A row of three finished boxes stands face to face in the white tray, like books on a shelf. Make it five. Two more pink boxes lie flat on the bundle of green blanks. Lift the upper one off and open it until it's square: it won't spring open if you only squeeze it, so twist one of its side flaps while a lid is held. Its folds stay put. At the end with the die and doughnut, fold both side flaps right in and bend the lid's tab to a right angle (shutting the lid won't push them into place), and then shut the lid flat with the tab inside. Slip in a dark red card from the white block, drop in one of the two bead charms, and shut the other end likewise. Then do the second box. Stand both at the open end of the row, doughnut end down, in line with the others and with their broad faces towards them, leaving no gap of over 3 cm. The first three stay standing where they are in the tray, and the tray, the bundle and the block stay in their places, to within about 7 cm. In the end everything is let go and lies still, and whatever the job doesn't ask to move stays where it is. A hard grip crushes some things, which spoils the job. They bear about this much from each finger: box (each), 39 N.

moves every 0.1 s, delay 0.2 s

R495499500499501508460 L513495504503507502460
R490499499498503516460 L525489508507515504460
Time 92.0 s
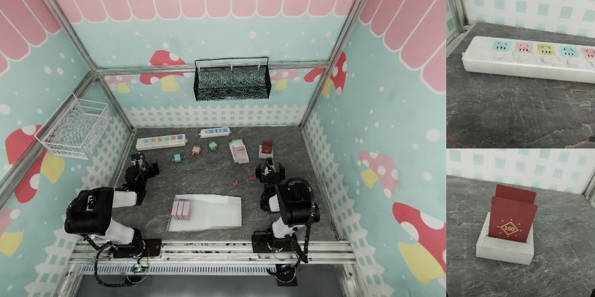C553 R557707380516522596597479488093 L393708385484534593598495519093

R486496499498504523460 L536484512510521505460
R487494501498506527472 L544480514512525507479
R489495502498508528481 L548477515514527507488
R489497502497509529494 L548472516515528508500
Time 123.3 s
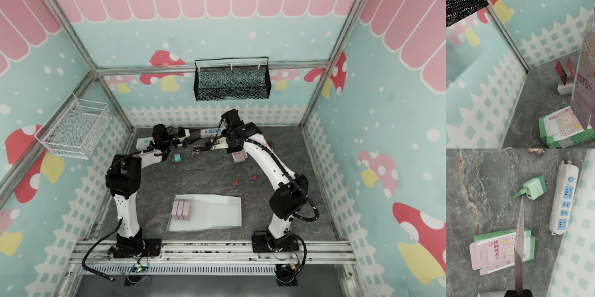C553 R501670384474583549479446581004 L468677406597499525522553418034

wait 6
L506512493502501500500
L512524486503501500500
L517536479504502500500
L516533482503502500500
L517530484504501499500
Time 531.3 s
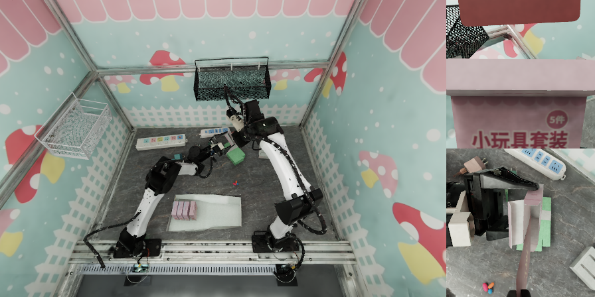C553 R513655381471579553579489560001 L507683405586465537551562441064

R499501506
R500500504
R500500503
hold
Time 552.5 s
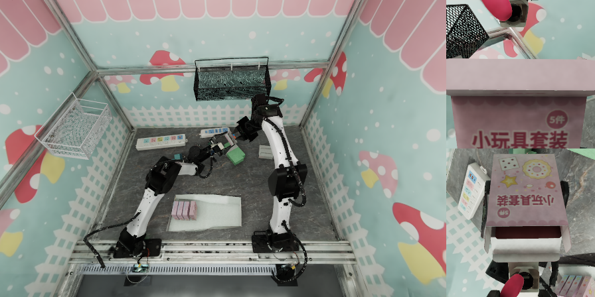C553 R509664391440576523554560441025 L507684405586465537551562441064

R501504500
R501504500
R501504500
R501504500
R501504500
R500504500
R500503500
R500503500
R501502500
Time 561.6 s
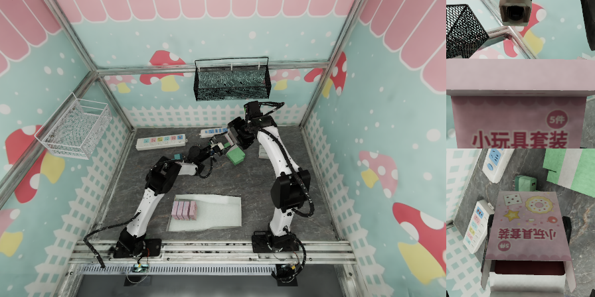C553 R509669395453577543552563443092 L507684405586465537551562441064

R499509502
hold
R500498499
R500497499
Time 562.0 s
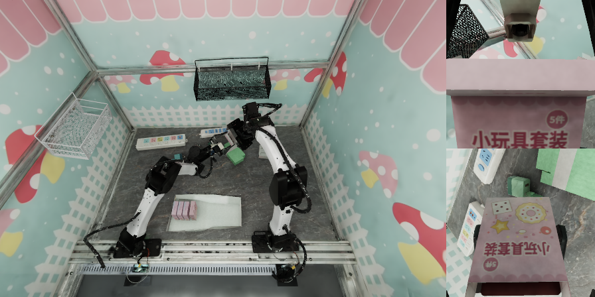C553 R508673396454579540552561440092 L507684405586465537551562441064

R500497499
R500497499
R500497499
R500497499
R500497499
R500497500
R500497500
R500497500
hold
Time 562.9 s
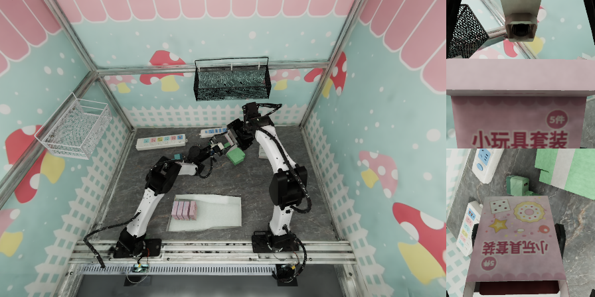C553 R508673396454579540552560440092 L507684405586465537551562441064

hold
R500499500501500500494
R500498500501500500494
R500499500501500500489
R500499500501500500489
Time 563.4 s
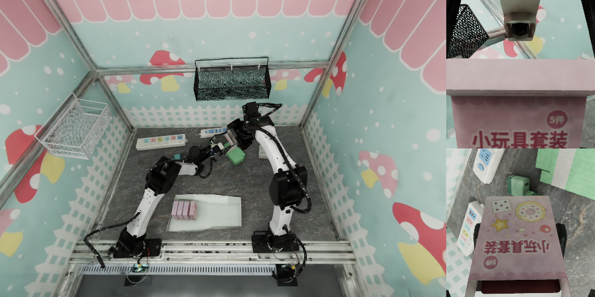C553 R508673396454579540552561440089 L507684405586465537551562441064

R500499500501500500489
R500499500501500500489
R500499500501500500489
R500499500501500500489
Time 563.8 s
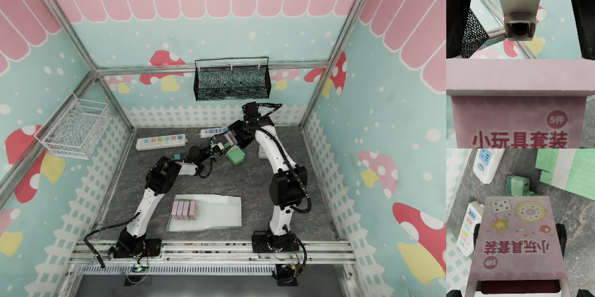C553 R508673396454579540552560440073 L507684405586465537551562441064

R501499500500500500489
R501500499500500500489
R501500499500500500489
R501501499499500500489
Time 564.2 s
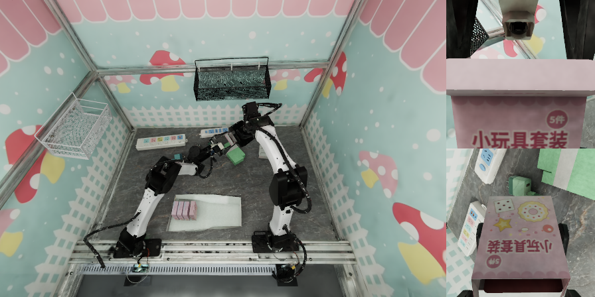C553 R508673396454579541552561441057 L507684405586465537551562441064

R501502499499500500492
R501503499
R501503499
R501503499
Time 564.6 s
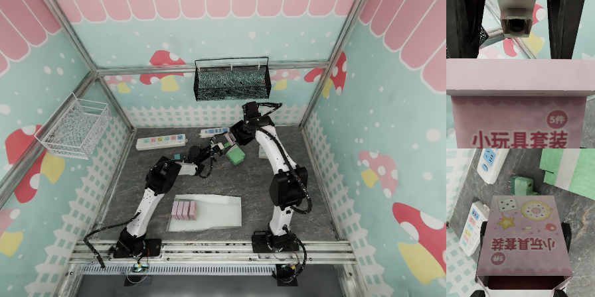C553 R508672396454579541552562441044 L507684405586465538551562441064

R500503499
R500503499
R500503499
R500503499
R499503499
R499503499
R500503499
R500503499
R500503499
R500502499
R500502499
R500502499
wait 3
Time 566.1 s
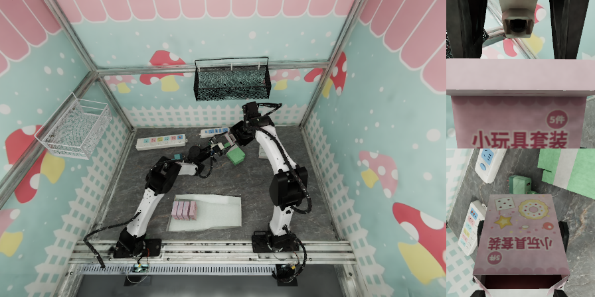C553 R508673396454579541552561441044 L507684405586465538551562441064

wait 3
R499503504
R498505507500501501500
R498508510
R497511512
R497512514
R497513514
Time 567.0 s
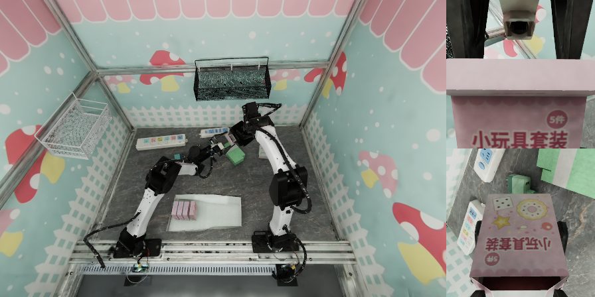C553 R508673396454579540553561441044 L507684405586465538551562441064

R498512513
R499511512
R499510511 L501499498
R500509510 L501498497
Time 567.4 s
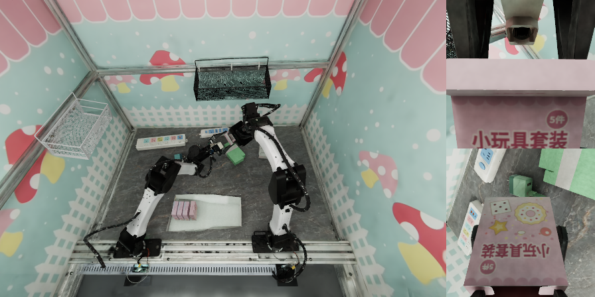C553 R507675398453579540552561441044 L506684406586465539552562441064

R500509510 L501498497
R500509509 L501498497
R503499500 L501498497
R505488491 L501497496
R508478481 L502496496
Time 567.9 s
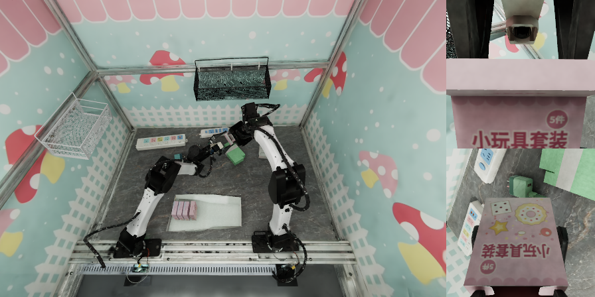C553 R507675398453579540552561441044 L506685406585466539552562441064

R510469472 L502496496
R510470474 L501497497
R508474481 L501502501
R506479489503502500500 L500506505496499502500
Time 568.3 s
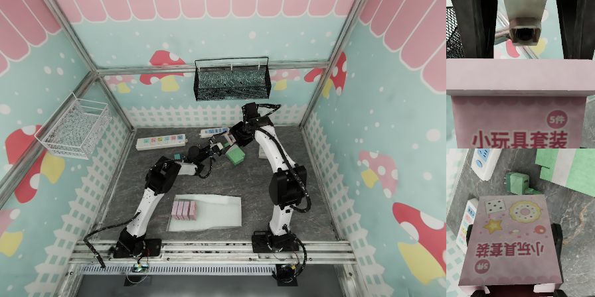C553 R507674395453579538552560440044 L506683405585463537552563442064

R505482493503502500500 L500507506496499502500
R504481494504502500500 L500507506496499502500
R504481494504501500500 L500506505496499502500
R503482495504501500500 L500505504497499501500
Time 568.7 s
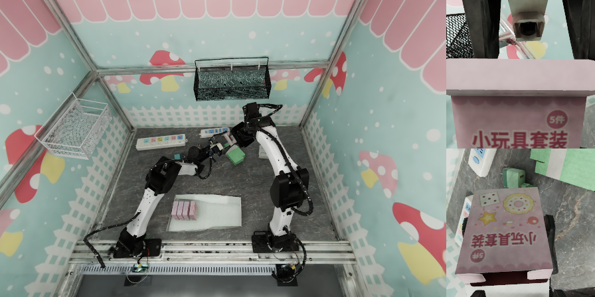C553 R508672393454580538552559439044 L506682404585463537552563442064

R502486497503501501500 L499503503
R501492500 L498500502
R500496502 L498500502
R500497502 L498499502
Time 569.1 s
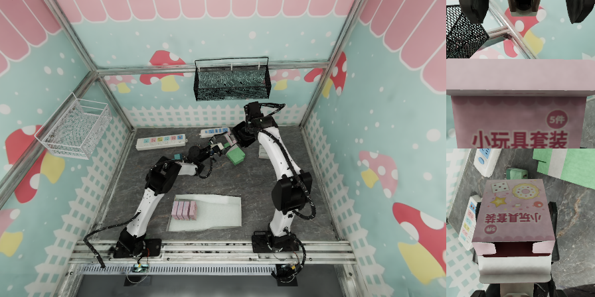C553 R509668391454579540552561440044 L507684405586465537551562441064

R500498502 L498499502
L498499501
hold
hold
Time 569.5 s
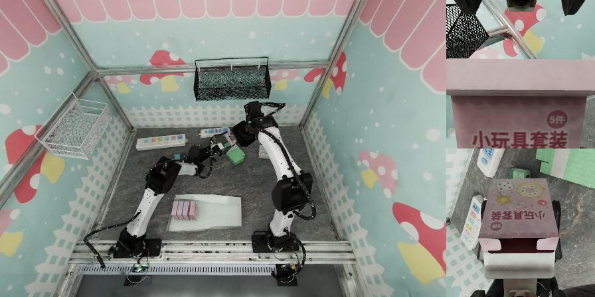C553 R509667391454579541551561440044 L507684405586465538551562441064

hold
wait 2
R490504496503503496492
R480507492506506493492
R473509488508509490495
